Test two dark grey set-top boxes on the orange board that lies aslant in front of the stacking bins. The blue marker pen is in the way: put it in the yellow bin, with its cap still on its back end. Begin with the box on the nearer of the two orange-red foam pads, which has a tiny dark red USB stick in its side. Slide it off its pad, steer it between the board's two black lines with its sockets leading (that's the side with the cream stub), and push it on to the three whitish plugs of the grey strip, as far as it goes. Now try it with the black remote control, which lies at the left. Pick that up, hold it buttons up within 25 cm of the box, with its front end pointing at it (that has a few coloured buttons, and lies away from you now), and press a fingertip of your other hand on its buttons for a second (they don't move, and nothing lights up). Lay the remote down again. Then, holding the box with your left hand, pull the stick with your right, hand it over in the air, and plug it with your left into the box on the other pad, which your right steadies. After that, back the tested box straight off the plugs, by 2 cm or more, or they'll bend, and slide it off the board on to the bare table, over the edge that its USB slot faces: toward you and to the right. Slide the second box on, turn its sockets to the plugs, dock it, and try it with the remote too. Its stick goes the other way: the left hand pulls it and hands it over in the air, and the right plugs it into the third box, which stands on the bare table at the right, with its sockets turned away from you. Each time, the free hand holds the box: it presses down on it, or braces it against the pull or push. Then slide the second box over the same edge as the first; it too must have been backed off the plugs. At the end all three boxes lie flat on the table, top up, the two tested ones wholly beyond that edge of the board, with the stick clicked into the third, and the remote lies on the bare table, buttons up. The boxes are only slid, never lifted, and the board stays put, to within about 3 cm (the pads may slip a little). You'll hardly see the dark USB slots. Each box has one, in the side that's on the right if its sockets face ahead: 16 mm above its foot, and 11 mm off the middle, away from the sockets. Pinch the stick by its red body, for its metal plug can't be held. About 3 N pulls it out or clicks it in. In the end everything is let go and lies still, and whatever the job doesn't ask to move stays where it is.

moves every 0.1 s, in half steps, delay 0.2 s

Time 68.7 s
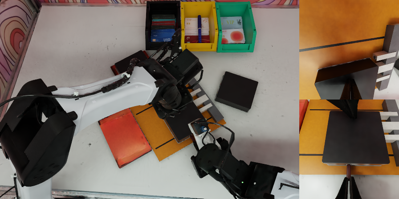C565 R525667294466570563587499548006 L513664320522596515587473542000

L474516502497498510500
L476516502497498510500
L482504501499498508500
L490492501498498504500
L496484500500498502500
L500476500500500500500
R496502498 L486476497496496504500
R492502497 L471478494493492509500
R488502497 L451478488487488515500
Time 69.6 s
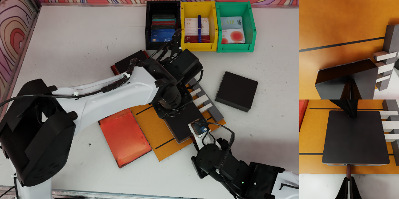C565 R525667293466570563587499549006 L512664320521596516587474542000

R486500499 L432478481481484519500
R484500505 L420478478478482522500
R481500509 L414476474476480524500
R479500514 L414478470476480524500
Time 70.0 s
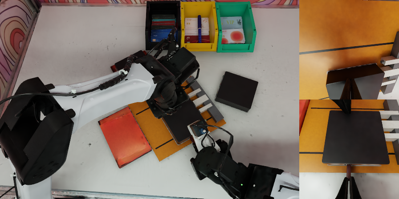C565 R524667293466570563587498548006 L506664320514598512586482548000

R479500518 L417478468476480524500
R480500522 L438486471481486517500
R478500524 L466494476487490509500
R480500528 L489506483492496503500
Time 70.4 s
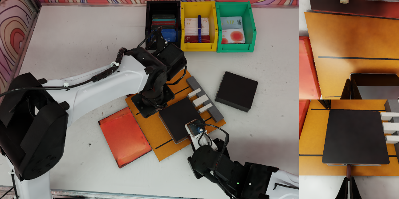C565 R522667294467570563587498548006 L494664318501600502582498558000

R480500528 L499514488494498498500
R482502527 L503514492
R484502527 L510510499500498494500
R492502525 L521496506501498492500
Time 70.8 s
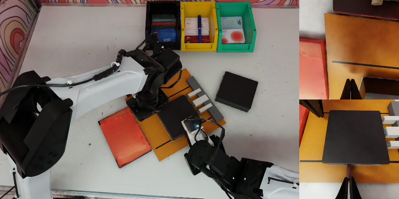C565 R520667296466570562587499549006 L490669315496600498581504558000

R498502520 L529486512503498490500
R501502518 L535480513503498490500
R505502518 L542480519503498490500
R507502519 L548480520503498490500
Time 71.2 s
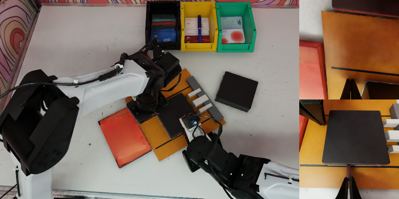C565 R519667297465570562587500550005 L490671315495600497581505559000

R509502519 L550480522503500490500
R513502519 L548480520503500490500
R513502517 L550480520505500488500
R511502515 L547480516507500485500
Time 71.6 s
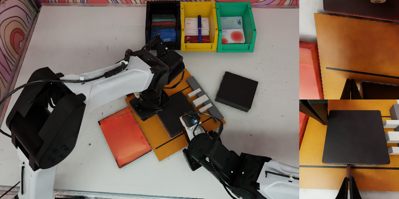C565 R520667298464570561587500550005 L492671317493600496580508559000

R509502513 L545480515507500485500
R509502511 L545480513507500485500
R509502511 L545480513507500483500
R509502511 L545480513507500483500
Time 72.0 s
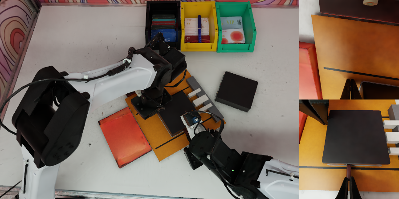C565 R520667299464571561587500550005 L493671318492600496580509560000

R507502510 L543480513507500483500
R505502508 L541480511505500484500
L531482508503500488500
L524484504503500490500
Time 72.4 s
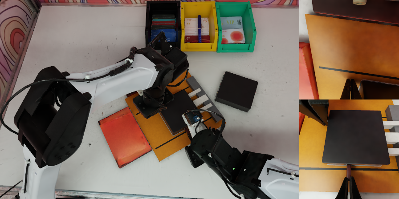C565 R521667300465570562587500549005 L495670319494600498580506560000

L522486504503500490500
L521490506503500490500
L521490506503500490500
L520490504503502490500
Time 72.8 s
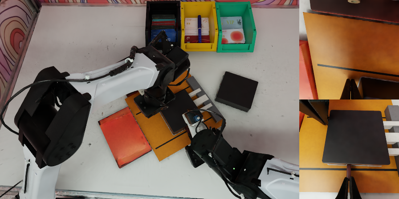C565 R521667300465570562587499549005 L495670319494600498580506560000

L521490506503502490500
L519490507503502490500
L518490505503500490500
L518490505503502490500
L519490507503502490500
L519490507503502490500
L518490505503502490500
L508482501503502490500
L498476498503502490500
L498452498503502492500
L496432498503502492500
L508434503
L520440504
L541458507
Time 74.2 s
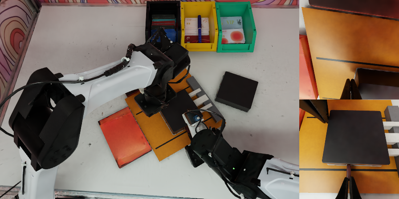C565 R521667300466570563587499549005 L497665319499600498580502560000

L540486499497500510500
L507528483488498525500
L478550478482496533500
L452552474483494535500
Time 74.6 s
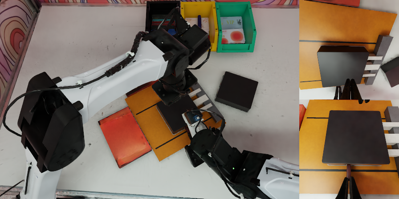C565 R521667300466570563587499549005 L517655324515599507581484557000

L442546478484494533500
L434544481486496531500
L433546483488496529500
L433542483488498529500
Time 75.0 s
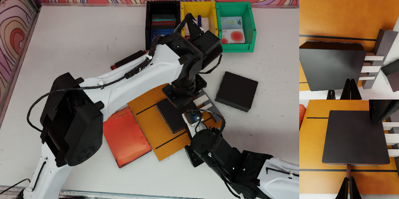C565 R521667300466570563587499549005 L519659323512599504580488558000

L431538483488498529500
L430536481488498531500
L430536481488498531500
L430538481488498531500
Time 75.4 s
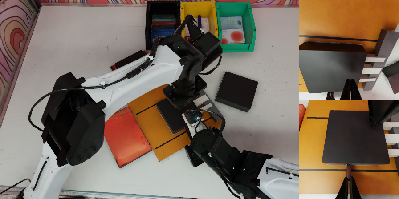C565 R521667300466570563587499549005 L519660323512599503580488558000

L428538481488498531500
L434534481490498529500
L445522484492500525500
L459508489493500517500
L465504491495500514500
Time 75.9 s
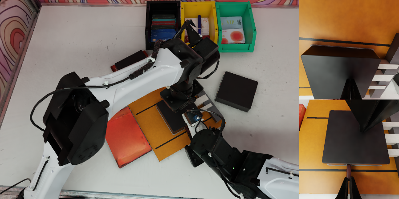C565 R521667300466570563587499549005 L516664321506600501581494559000

L465504491495500514500
L467504492495500512500
L479504492495500508500
L491504493
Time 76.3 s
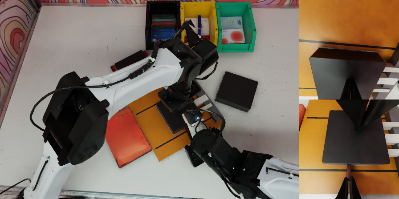C565 R521667300466570563587499549005 L512664321501600501581498559000

L500504494
L506504496
L508504495
L508504495
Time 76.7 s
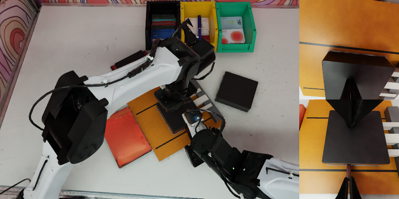C565 R521667300466570563587499549005 L510664321498600500581501559000

L508504495
L508504495
L508504495
L508504497
L508504497
L508504497
L491538487490500507500
L472572476483500515500
L461594467478500522500
L453616457474500528500
R509514489494500494496 L451612468478500528500
R518526479489498489496 L448610474480498528500
R526536472485498485496 L446610480482498527500
R535546463483496481496 L445610484484498529500
R539552459480496479496 L443610488484498531500
R547558452476496476496 L441610492486498531500
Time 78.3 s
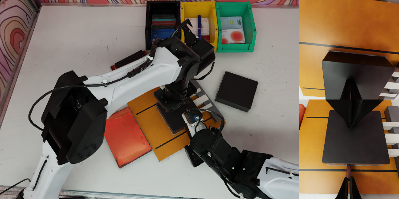C565 R521667300466570563587499549005 L510664321499600500581501559000

R552564448474496474496 L441608492486498531500
R556570444472494470495 L441606492486498531500
R541546457483498481495 L446608482482498529500
R526522470491500493495 L450608472480500528500
R520508474498502496495 L453608465476500526500
R514498479502502502495 L457610459474500526500
R513498481 L470576474483500517500
R500500500 L500500500500500500500
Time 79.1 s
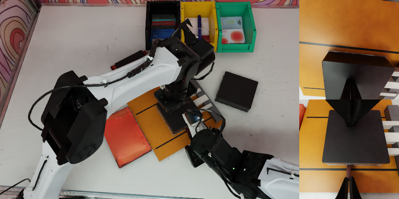C565 R521667299466571562587500549006 L511664320500600498581501559000

R500500500500500500495 L500500500500500500500
L496512496
L496512496
L496512496
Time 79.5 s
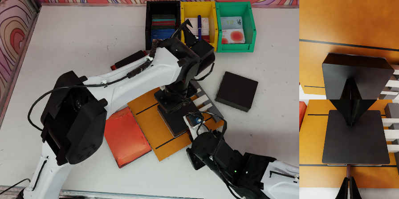C565 R522667298466571562587500549006 L511664320500600498581502559000

L496512496
L496512496
L496512496
L496512496
L496512496
L496512496
R500500502 L494510500
R498500506 L494510504
R497500510 L495510508500498504500
R495500512 L495510510
R495500516 L495514510
R493498519 L493518511
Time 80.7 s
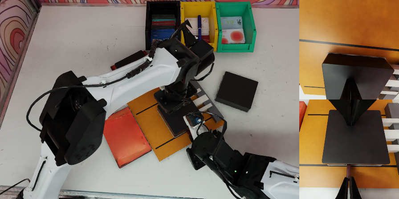C565 R522667298466571562587499549006 L511664320500600498581501559000

R493500519 L495518510
R493500517 L495518510
R493500517 L495518510
R493500517 L495518510
